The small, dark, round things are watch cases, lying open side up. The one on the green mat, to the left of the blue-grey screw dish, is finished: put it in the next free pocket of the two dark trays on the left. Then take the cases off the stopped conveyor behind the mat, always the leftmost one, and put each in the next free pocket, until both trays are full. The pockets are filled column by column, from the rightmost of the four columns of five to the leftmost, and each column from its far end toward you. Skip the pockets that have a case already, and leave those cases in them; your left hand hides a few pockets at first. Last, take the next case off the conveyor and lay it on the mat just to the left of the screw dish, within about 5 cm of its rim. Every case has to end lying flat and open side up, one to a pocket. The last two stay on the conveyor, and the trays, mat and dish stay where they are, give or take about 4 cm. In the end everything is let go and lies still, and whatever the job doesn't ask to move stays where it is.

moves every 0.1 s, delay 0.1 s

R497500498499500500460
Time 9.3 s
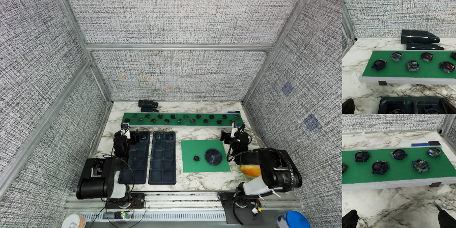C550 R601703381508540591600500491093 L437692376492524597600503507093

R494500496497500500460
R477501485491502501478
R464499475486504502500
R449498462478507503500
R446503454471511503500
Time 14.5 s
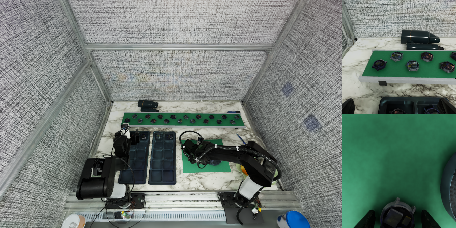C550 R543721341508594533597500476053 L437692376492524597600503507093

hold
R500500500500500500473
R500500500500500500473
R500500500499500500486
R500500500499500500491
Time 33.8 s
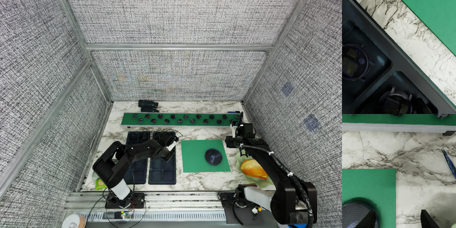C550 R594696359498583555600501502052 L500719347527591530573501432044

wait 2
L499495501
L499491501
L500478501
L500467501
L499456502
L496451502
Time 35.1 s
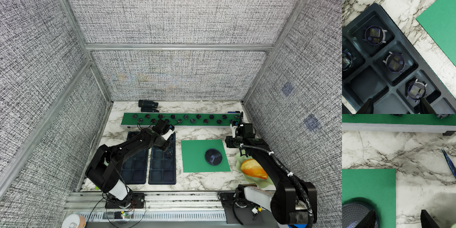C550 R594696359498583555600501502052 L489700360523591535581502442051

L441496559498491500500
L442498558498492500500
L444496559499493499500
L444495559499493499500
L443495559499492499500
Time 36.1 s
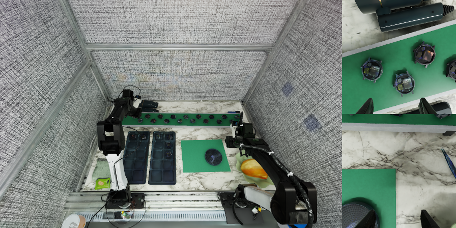C550 R594696359498583555600501502052 L441697413508590543596504474051

L482520514495498498500
L494527502495500498500
L498528501496501498500
L499520501498501498500
L498515502
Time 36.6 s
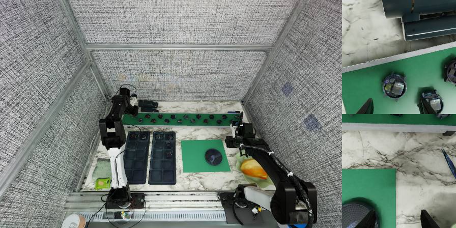C550 R594696359498583555600501502052 L435703420506592540597503478051

L499511501
L499511500
L499511499
L499511498
L499511498
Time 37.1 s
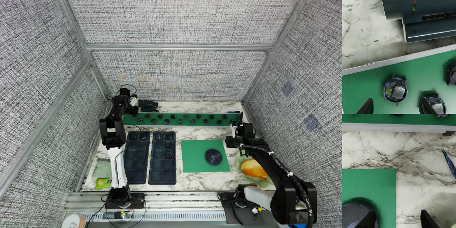C550 R594696359498583555600501502052 L434703420506591541597503478051

L499511498
L499510499
L498506499
L499503500
hold
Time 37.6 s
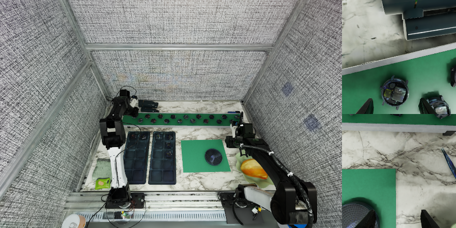C550 R594696359498583555600501502052 L434707420508592539597501477051

L501498501
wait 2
L500503501
L500507502
L500512503
L500518503
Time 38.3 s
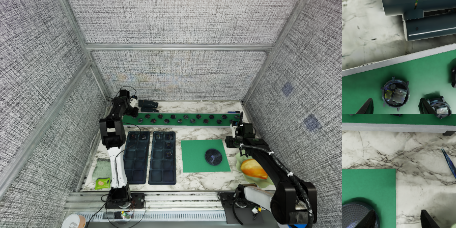C550 R594696359498583555600501502052 L434707421508591540597501477051

L501518503
L501515503
L500508502
L501503502
hold
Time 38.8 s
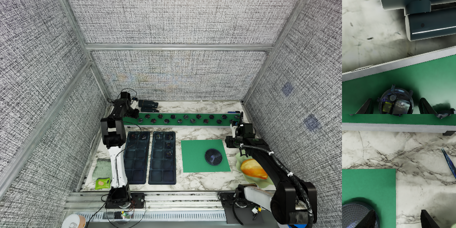C550 R594696359498583555600501502052 L434712421508592539597501477051

hold
hold
hold
L501501500500500500475
L501501500500500500475
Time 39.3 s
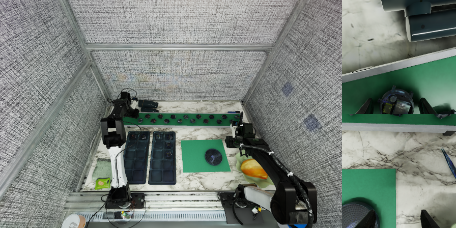C550 R594696359498583555600501502052 L434712421508591540597501477040

L501501499500500500486
L500500500500500500491
L500500500500500500491
L500500500500500500491
L500497499
L500493498
L501480495
L501469493
L503458488
L504447484
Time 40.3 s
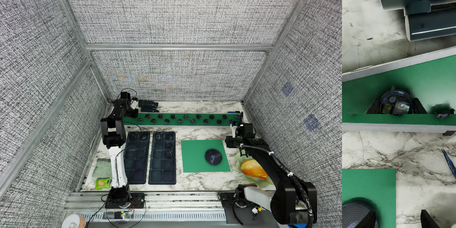C550 R594696359498583555600501502052 L434712420509592537597500477036

L514446473502503500490
L524448464505505501490
L539459447505509501490
L551470440506512500490
L556478439507513500490
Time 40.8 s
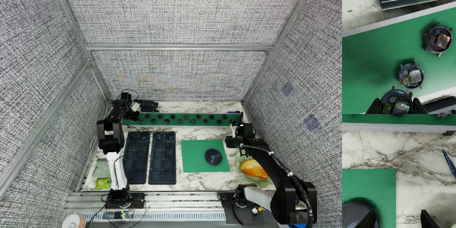C550 R594696359498583555600501502052 L442704404511594533596499472036

L555480440508513500490
L554479443509512500490
L553480443509511499490
L552481442509510499490
L551484440508509499490
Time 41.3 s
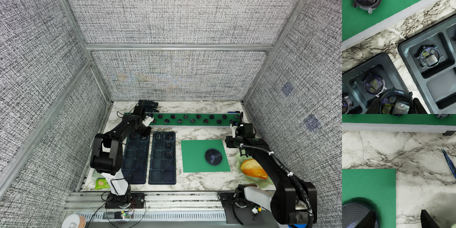C550 R594696359498583555600501502052 L466704374518594530588499452036

L550486439507508499490
L550488439506508499490
L549490440505507499490
L548491440505506499490
L539494450505503498490
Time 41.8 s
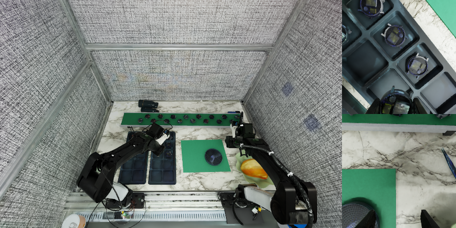C550 R594696359498583555600501502052 L491703341525593527574500433036

L531497460505500498490
L517505480504496498490
L508511494505494498490
L502514504505494498490
L501517508505495498490
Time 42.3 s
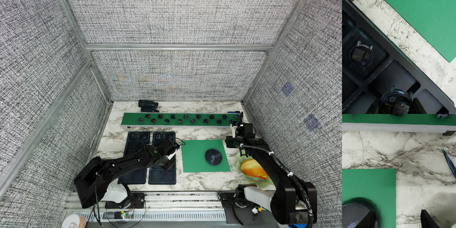C550 R594696359498583555600501502052 L499709328526593526572500430036

L504510509505496498490
L505503509505497497490
L505495509505498497490
L504493508504498498490
L502494506504498499490
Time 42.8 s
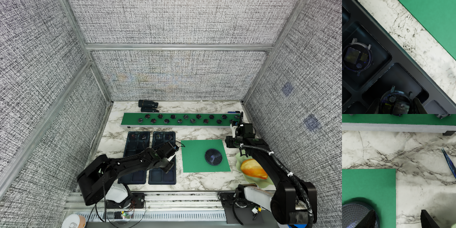C550 R594696359498583555600501502052 L499714329526592528573500431036

L501494505503498499490
L501494505503498499490
L500494504503498499490
L500495504503498500490
L501495503
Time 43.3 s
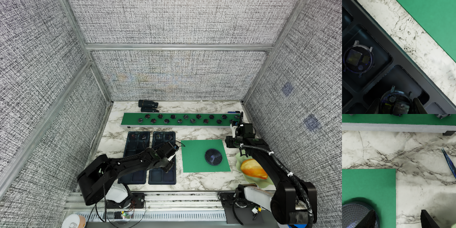C550 R594696359498583555600501502052 L499714330526592529573501432036

L501495502
L501495502
L502495502
L502496501
L501497501
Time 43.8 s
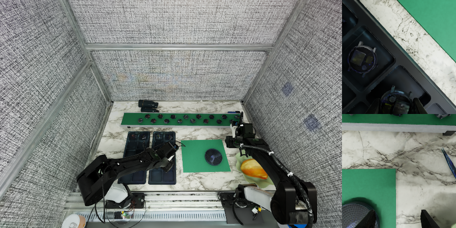C550 R594696359498583555600501502052 L499713330525592531574502433036

L501498501
L501498501
L501498500
L501499500
L501499500
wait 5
L500505499
L500509499
L500515498
L500521498
L498524496
L496524496
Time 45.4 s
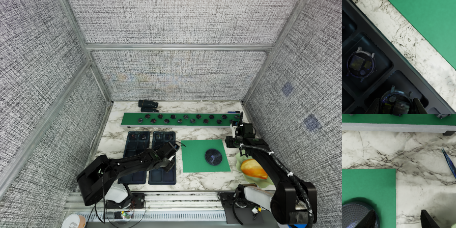C550 R594697359498583555600501502052 L500714330527591532574502432036

L497517497
L497513498
L497512498
L495513497
L494513496
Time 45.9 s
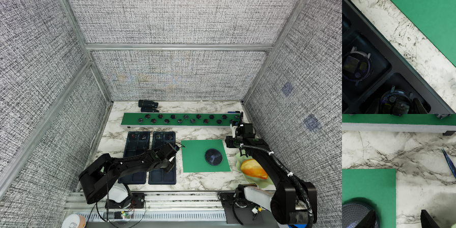C550 R594697359498583555600501502052 L501716331528590533574502432036

L494513496498500502490
L495511496
L498506499
hold
hold
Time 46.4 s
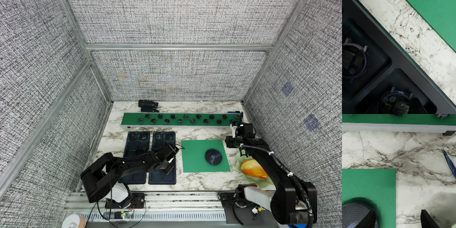C550 R594697359498583555600501502052 L499719329526591531574502432036

hold
hold
hold
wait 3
L499500499499500500514
L499500499499500500507
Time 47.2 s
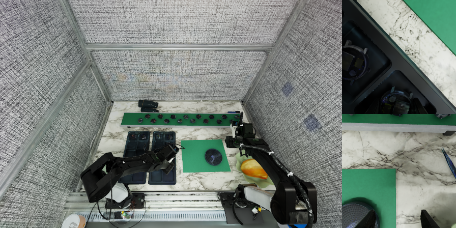C550 R594697359498583555600501502052 L500719330527591532574502432038

hold
hold
hold
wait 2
L499496499
L499492500
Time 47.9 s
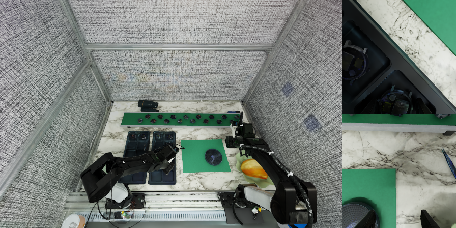C550 R594697359498583555600501502052 L500719329526591531574502432043

L500479500
L502465502
L502454504
L501450505
L490459515501495500509
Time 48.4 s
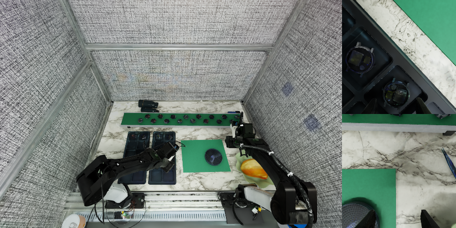C550 R594697359498583555600501502052 L500709330527591531574501432043

L479468524500492501509
L465479543499486501506
L457485557500483501500
L454488568500481500500
L455491571500481500500
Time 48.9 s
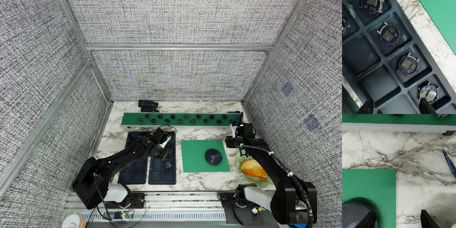C550 R594697359498583555600501502052 L485701348518592536587502452052

L456490572501482500500
L457488574502482500500
L457488575502482499500
L455489575502481499500
L453490574502480500500
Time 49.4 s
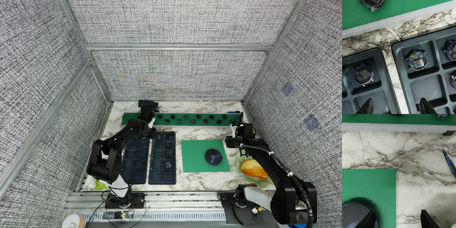C550 R594697359498583555600501502052 L465700379506592539598502480052

L453491572501479500500
L457493566501480500500
L460496559500480500500
L471506539499485501500
L481513525498489501500
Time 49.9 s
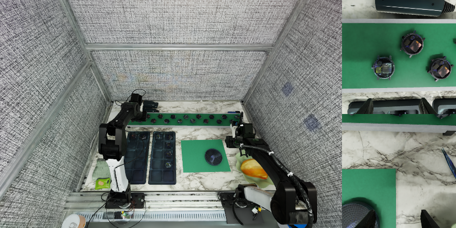C550 R594697359498583555600501502052 L449698407498591542600500504052

L490520511498493501500
L495521509499496501500
L496514509501497501500
L495509509502497502500
L496506508502497502500
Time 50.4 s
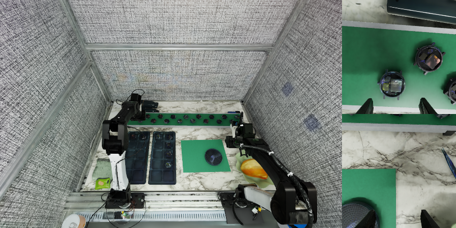C550 R594697359498583555600501502052 L448705409497592539600500507052

L495505506502497502500
L496505505501498501500
L496505504
L496505504
L496505504
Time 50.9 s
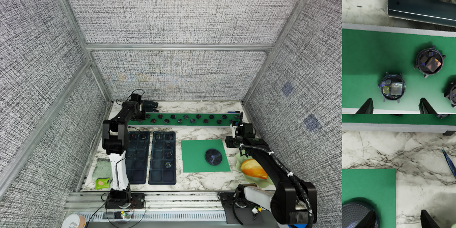C550 R594697359498583555600501502052 L447705410497592539600500508052

L496504504
L497502503
L498499502
L499498502
L500498501
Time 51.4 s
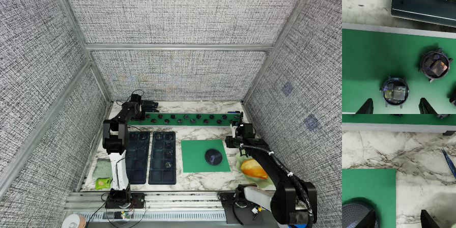C550 R594697359498583555600501502052 L446706410495592539600501509052

L500498501
L500498500
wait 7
L500503501
L500507502
L500512503
L500518503
L500521502
L500522500
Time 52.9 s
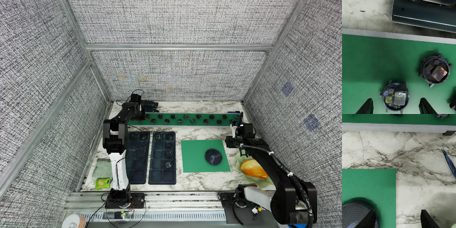C550 R594697359498583555600501502052 L446708412495591541600501509052

L500517499
L500512498
L500510498
L500510497
L500509497
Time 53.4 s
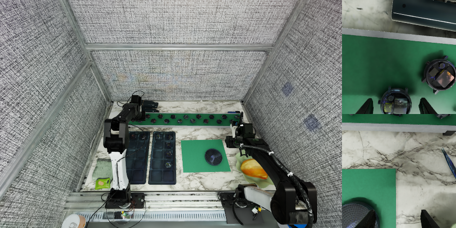C550 R594697359498583555600501502052 L446710413495591541600501509052

L501510497
L501509497
L501507498
L501503499
hold
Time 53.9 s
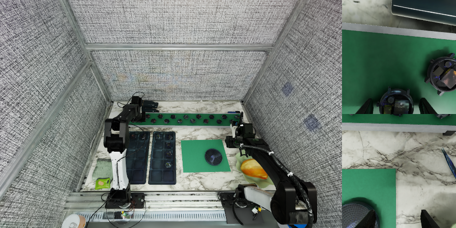C550 R594697359498583555600501502052 L446712412495592539600501509052

hold
hold
L501499500501500500474
L501499500501500500474
L501499500501500500486
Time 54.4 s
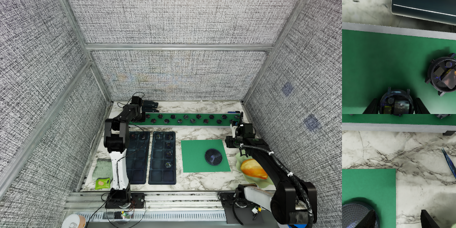C550 R594697359498583555600501502052 L446712412495592540600501509036

L500498499500500501491
L500498500500500501491
L500498500500500501491
L500495499
L500491498
L500479495
L500467493
L501456488
L502445486501501500490
L511448475504505500490
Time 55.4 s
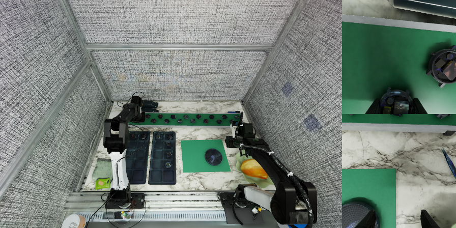C550 R594697359498583555600501502052 L446709408494593536600502510036

L521456464504509499490
L535472443503515499490
L545485433502519499490
L549491428503522499490
L550489431505523498490
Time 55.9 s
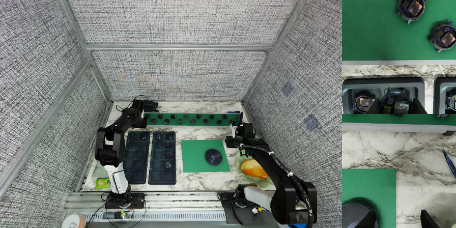C550 R594697359498583555600501502052 L455702387498593536600504496036

L551486434506523497490
L551486435506522496490
L551489433505522496490
L550493430504521496490
L548495428503520496490
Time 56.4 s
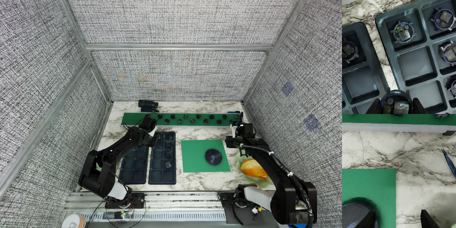C550 R594697359498583555600501502052 L476701353511593536592504462036

L547496427502518496490
L544496427501516497490
L541498427500515498490
L531502438500511499490
L523506450500507500490
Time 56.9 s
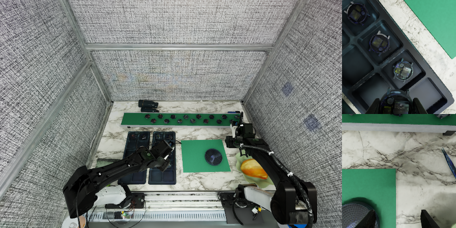C550 R594697359498583555600501502052 L497702321526591531575501434036

L511513471
L505518487
L501522499501496499490
L502522503501496498490
L506513504502498497490
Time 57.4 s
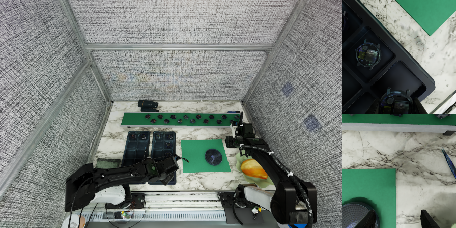C550 R594697359498583555600501502052 L498710312524593529573503432036

L508505504502498496490
L508498504502499496490
L506497503502499497490
L503498502
L502498501
